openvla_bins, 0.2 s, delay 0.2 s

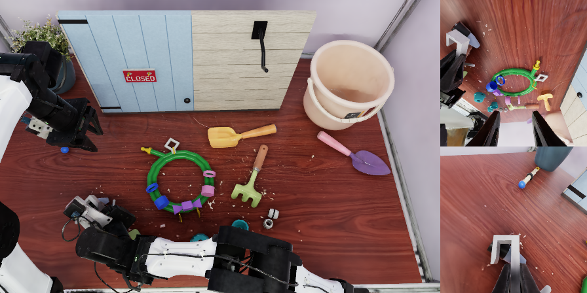R -290 151 812, -53 -42 73, 67 -74 7, 8. L -280 -16 744, 33 43 84, 14 -90 41, 37. Camera 861, 5 -44 -90

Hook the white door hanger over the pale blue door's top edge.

156 111 126 153 134 130 0 129 128 128 128 128 129 110
